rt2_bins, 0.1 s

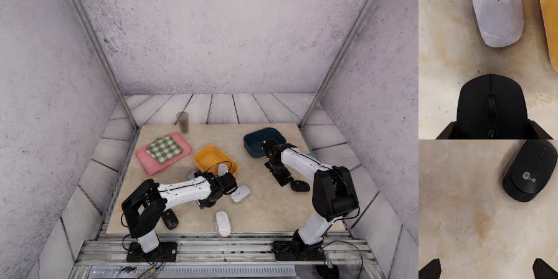R 313 -289 87, 10 -36 -93, -93 -38 5, 86. L 212 75 75, 29 12 -95, 51 -86 4, 61. Camera -124 63 885, 65 0 -76, -1 -100 -1

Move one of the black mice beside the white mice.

0 126 120 127 126 127 120 0 125 117 128 128 127 127 90
